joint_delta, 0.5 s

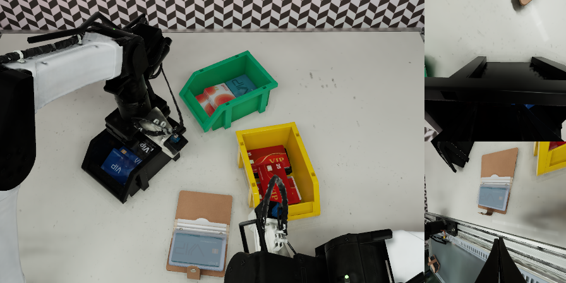R joints 88 66 39 -35 19 84, 64 -42 92, 34 43 -84, 7 -90 -43, 0. L joints -26 116 90 -60 0 105, 363 135 52, 5 -2 -100, -76 64 -5, 60. Camera -122 -3 715, 58 0 -81, 0 -100 0

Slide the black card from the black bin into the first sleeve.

L500513488509503499501
